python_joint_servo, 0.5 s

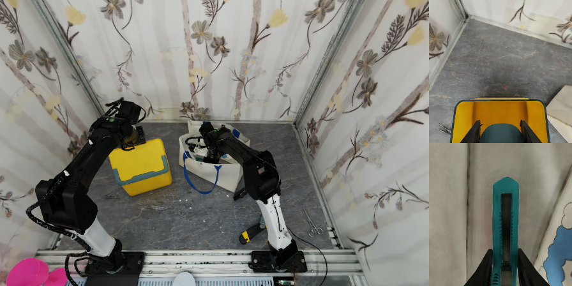R joints 31 129 110 -60 -2 -39, 412 -48 68, 13 12 -98, 93 -36 8, 29. L joints -10 97 95 -60 -14 -28, 414 271 233, 49 17 -86, 33 -94 0, 48. Camera -125 -43 891, 63 -2 -78, -1 -100 2
right.servo_j([0.537, 2.256, 1.917, -1.042, -0.036, -0.672])
right.gripper.move(0.029)
left.servo_j([-0.171, 1.701, 1.657, -1.046, -0.236, -0.482])
left.gripper.move(0.048)

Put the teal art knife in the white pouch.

right.servo_j([0.519, 2.299, 1.870, -1.028, -0.066, -0.620])
right.gripper.move(0.000)
left.servo_j([-0.514, 1.104, 0.994, -0.410, -0.852, -0.454])
left.gripper.move(0.005)
